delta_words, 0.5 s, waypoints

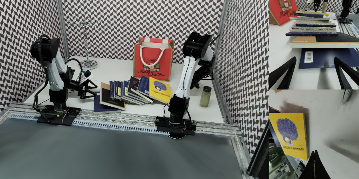R 290 689 1135, -60 79 10, 80 61 1, 0. L -226 684 1104, 94 34 7, 8 -2 -100, 93. Camera 733, 1 52 85, 100 -1 0

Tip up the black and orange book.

R left 24 down 11 away 5 tipaway 2 ccw 1 tipleft 7 L right 0 open 1
